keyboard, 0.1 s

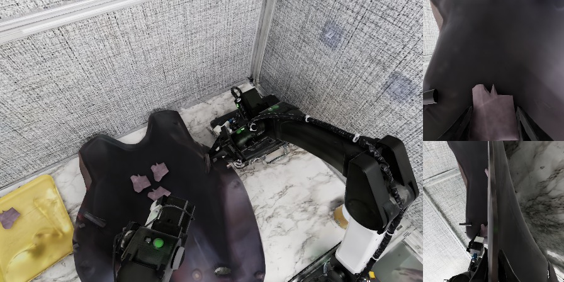R -9 574 300, -83 47 -31, 54 81 -22, 11. L -198 600 89, -64 74 23, 69 67 -27, 51. Camera 752, -1 85 53, 100 1 0

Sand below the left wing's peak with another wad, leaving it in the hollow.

R> x10 L> a6 r11 s4 e1 l1 x40
